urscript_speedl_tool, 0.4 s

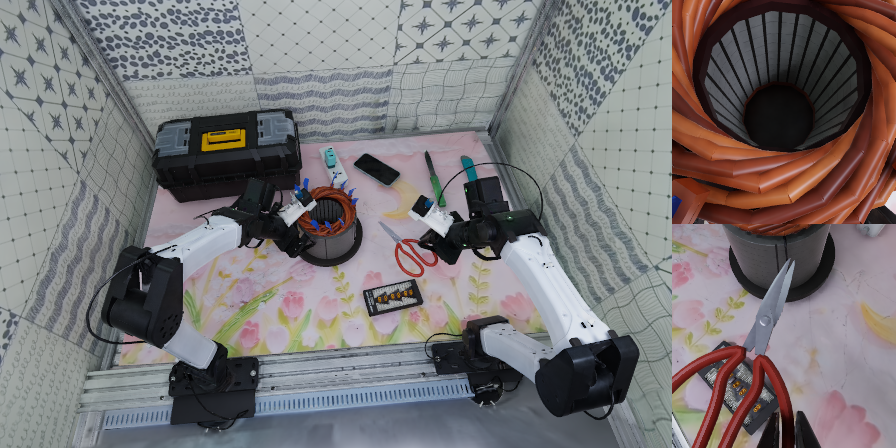R 188 739 427, -55 78 31, 52 2 85, 8. L -105 816 506, 54 76 35, 59 -5 -80, 88. Camera 930, -2 84 54, 100 2 0

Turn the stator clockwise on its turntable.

speedl(in_tool([0.014, -0.105, 0.024, -0.27, 0.02, 0.31]), a=5) # right
rq_move(255) # right
speedl(in_tool([-0.046, -0.001, -0.039, 0.02, 0.00, -0.01]), a=5) # left
rq_move(0) # left
